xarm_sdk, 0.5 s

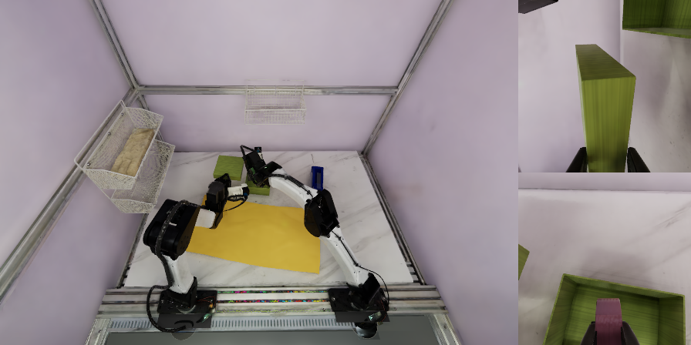R 529 51 92, 69 5 -72, 6 -100 -1, 18. L 468 195 116, 96 -11 -25, -24 5 -97, 30. Camera -122 60 885, 63 -1 -78, -1 -100 1
right.set_servo_cartesian([528.8, 51.4, 92.2, -179.2, -43.9, 3.0])
right.set_gripper_position(165)
left.set_servo_cartesian([468.5, 194.6, 116.2, -104.2, 1.1, -96.6])
left.set_gripper_position(271)

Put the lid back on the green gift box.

right.set_servo_cartesian([522.1, 50.2, 63.0, -180.8, -41.7, 3.9])
right.set_gripper_position(128)
left.set_gripper_position(240)
